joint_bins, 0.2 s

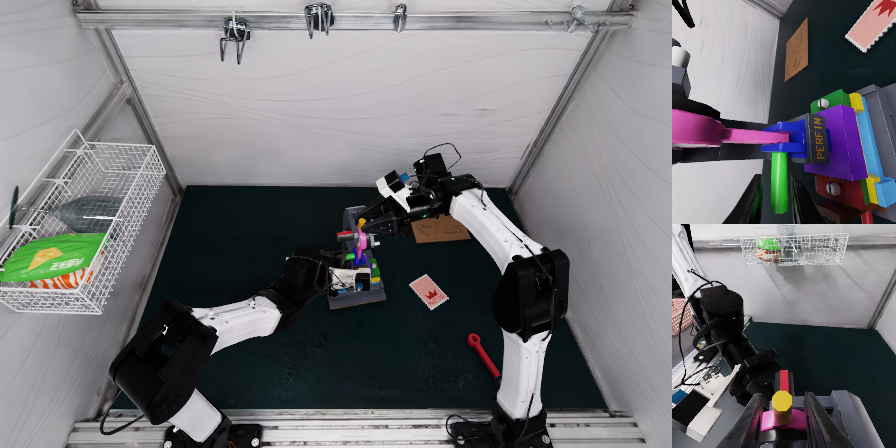R joints 17 118 110 -55 -77 -62, 381 -19 280, -18 96 -20, 98 18 -2, 32. L joints -38 90 43 27 1 70, 365 26 159, 74 -58 -36, -48 -8 -87, 25. Camera -121 56 877, 64 -1 -77, -1 -100 1

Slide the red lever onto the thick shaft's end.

128 128 128 128 128 128 88 129 107 117 114 127 128 70
